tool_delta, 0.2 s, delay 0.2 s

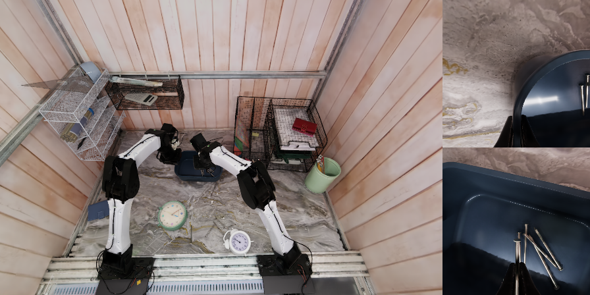R -104 819 554, -25 91 34, 96 18 23, 2. L -234 827 575, 19 98 12, 98 -18 -5, 5. Camera 882, 0 77 63, 100 1 0

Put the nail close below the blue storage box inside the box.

R487510538499496499498 L498499504502499499495
